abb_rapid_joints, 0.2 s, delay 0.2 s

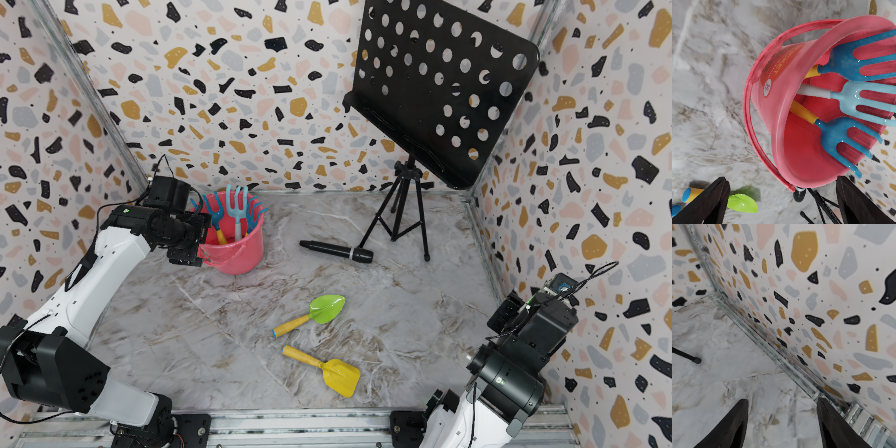R joints -43 31 57 -55 1 1, 142 -442 300, 63 -62 -48, -70 -71 0, 50. L joints -11 88 85 -58 0 -89, 365 240 220, 48 -9 -87, 86 -15 49, 76. Camera -134 -67 881, 64 -2 -76, -1 -100 1
T_ROB_R: MoveAbsJ [-42.8,31.2,57.4,-54.8,1.1,1.0], vmax, fine, tool0;
T_ROB_R: g_MoveTo 49.9;
T_ROB_L: MoveAbsJ [-10.7,87.8,85.2,-58.5,-0.3,-89.4], vmax, fine, tool0;
T_ROB_L: g_MoveTo 75.6;

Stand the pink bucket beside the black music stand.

T_ROB_L: MoveAbsJ [-10.7,87.7,85.0,-59.0,-0.4,-89.4], vmax, fine, tool0;
T_ROB_L: g_MoveTo 75.7;
